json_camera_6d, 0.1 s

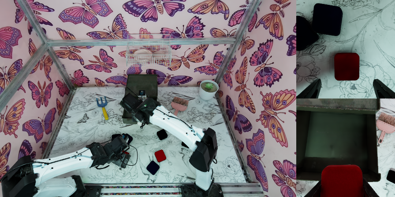R -24 83 795, 2 9 100, 100 -3 -2, 55. L -150 314 832, 19 34 92, 89 34 -31, 83. Camera 907, -1 -64 -77
{"right": {"position": [-0.024, 0.083, 0.795], "rotation": [-0.033, -0.995, 0.089, 0.999, -0.035, -0.018], "gripper": 0.055}, "left": {"position": [-0.150, 0.314, 0.832], "rotation": [0.418, -0.878, 0.234, 0.888, 0.340, -0.309], "gripper": 0.083}}

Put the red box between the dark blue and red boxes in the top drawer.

{"right": {"position": [-0.022, 0.037, 0.838], "rotation": [-0.022, -0.994, 0.106, 1.000, -0.024, -0.013], "gripper": 0.014}, "left": {"position": [-0.145, 0.303, 0.829], "rotation": [0.407, -0.890, 0.206, 0.892, 0.339, -0.299], "gripper": 0.083}}
